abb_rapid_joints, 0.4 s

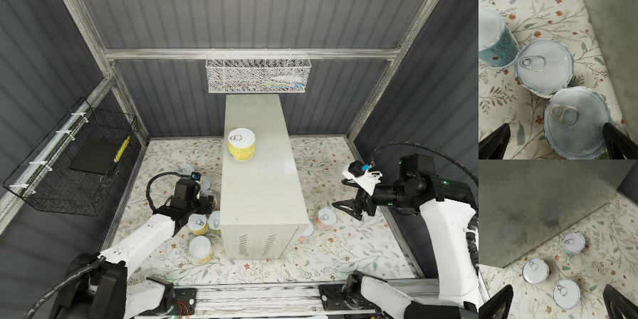R joints -20 67 71 -76 -47 -65, 244 -259 258, 44 62 -64, 82 -58 0, 90. L joints -16 76 37 -8 -3 -5, 334 214 78, 65 -14 -74, -19 -98 2, 91. Camera -51 60 794, 63 -1 -77, -2 -100 -1
T_ROB_R: MoveAbsJ [-19.6,66.5,71.4,-75.6,-46.8,-65.0], vmax, fine, tool0;
T_ROB_R: g_MoveTo 90.2;
T_ROB_L: MoveAbsJ [-16.3,75.9,36.6,-8.4,-3.0,-5.2], vmax, fine, tool0;
T_ROB_L: g_MoveTo 91.4;

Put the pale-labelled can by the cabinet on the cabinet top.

T_ROB_R: MoveAbsJ [-26.0,69.7,61.4,-74.2,-49.7,-78.7], vmax, fine, tool0;
T_ROB_R: g_MoveTo 91.2;
T_ROB_L: MoveAbsJ [-20.8,83.0,44.7,-9.6,-16.3,-17.5], vmax, fine, tool0;
